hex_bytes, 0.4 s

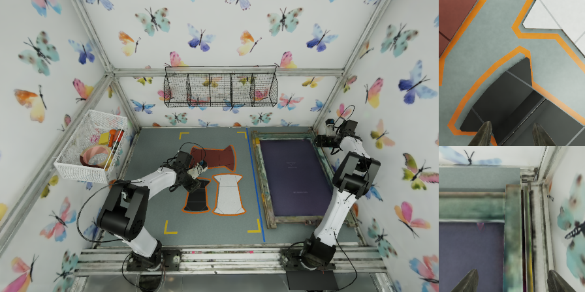R 576 783 676, -2 74 67, 100 1 2, 67. L -116 815 424, 31 91 27, 68 -1 -73, 41. Camera 870, 0 78 63, 100 0 0

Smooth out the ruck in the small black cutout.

8008008008008008004A78047FB7FA7FC7FC7F192E
